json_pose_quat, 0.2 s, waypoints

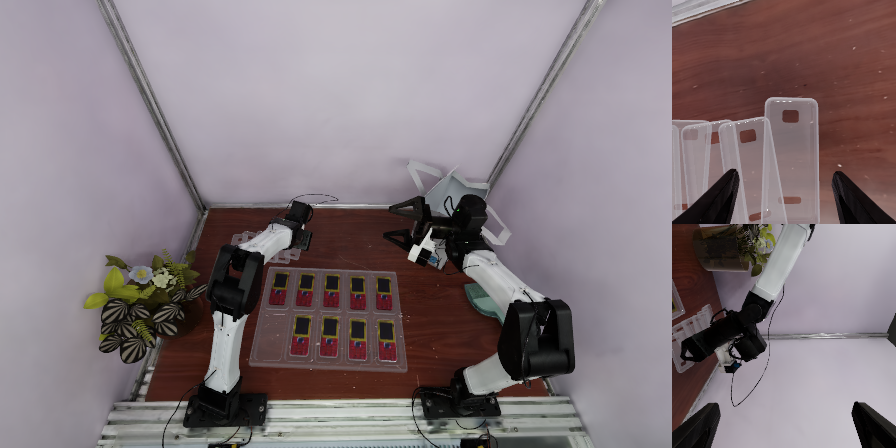R 349 -120 342, 11 99 -1, 2 1 100, 94. L 515 158 66, 54 7 -84, -17 -97 -19, 68. Camera -127 56 903, 65 -5 -76, -4 -100 3
{"right": {"position": [0.349, -0.120, 0.342], "rotation": [0.033, 0.048, 0.709, 0.703], "gripper": 0.094}, "left": {"position": [0.515, 0.158, 0.066], "rotation": [0.068, -0.952, 0.110, -0.277], "gripper": 0.068}}

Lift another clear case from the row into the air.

{"right": {"rotation": [0.035, 0.049, 0.709, 0.703]}, "left": {"position": [0.514, 0.160, 0.046], "rotation": [0.067, -0.952, 0.108, -0.278], "gripper": 0.069}}
